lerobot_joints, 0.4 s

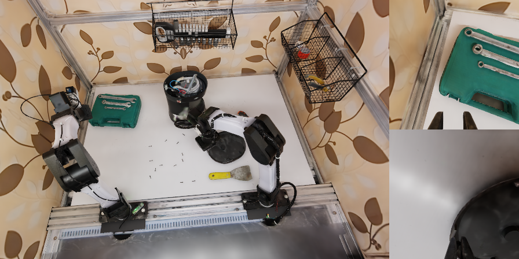R joints 41 109 77 -60 0 14, 252 -82 49, -3 -2 -100, 46 -89 1, 4. L joints 25 95 73 -25 11 11, 424 474 173, 69 13 -71, 18 -98 -1, 19. Camera -190 -1 956, 52 -2 -86, -8 -100 -2
{"right_j1.pos": 40.6, "right_j2.pos": 109.0, "right_j3.pos": 76.7, "right_j4.pos": -59.9, "right_j5.pos": 0.3, "right_j6.pos": 13.6, "right_grip.pos": 4, "left_j1.pos": 24.7, "left_j2.pos": 94.6, "left_j3.pos": 72.7, "left_j4.pos": -24.9, "left_j5.pos": 10.9, "left_j6.pos": 10.9, "left_grip.pos": 20}

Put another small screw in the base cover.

{"right_j1.pos": 31.3, "right_j2.pos": 106.7, "right_j3.pos": 76.6, "right_j4.pos": -59.7, "right_j5.pos": 0.3, "right_j6.pos": 3.0, "right_grip.pos": 0, "left_j1.pos": 24.7, "left_j2.pos": 94.6, "left_j3.pos": 72.7, "left_j4.pos": -24.9, "left_j5.pos": 10.9, "left_j6.pos": 10.9, "left_grip.pos": 20}
